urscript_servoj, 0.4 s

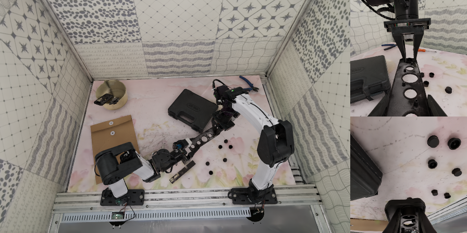R joints 22 104 88 -77 -14 77, 284 -149 121, -17 21 -96, -83 -56 2, 24. L joints -61 98 18 76 -6 4, 208 -32 129, 57 -82 -7, -82 -56 -5, 49. Camera -139 38 977, 51 2 -86, -1 -100 -2
servoj([0.3777, 1.8147, 1.5285, -1.3503, -0.2489, 1.3379]) # right
rq_move(190) # right
servoj([-1.0649, 1.7143, 0.3107, 1.3345, -0.0962, 0.0723]) # left
rq_move(121) # left

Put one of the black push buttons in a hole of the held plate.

servoj([0.3750, 1.8188, 1.5368, -1.3573, -0.2443, 1.3378]) # right
rq_move(160) # right
servoj([-1.0649, 1.7144, 0.3106, 1.3381, -0.0976, 0.0717]) # left
rq_move(188) # left
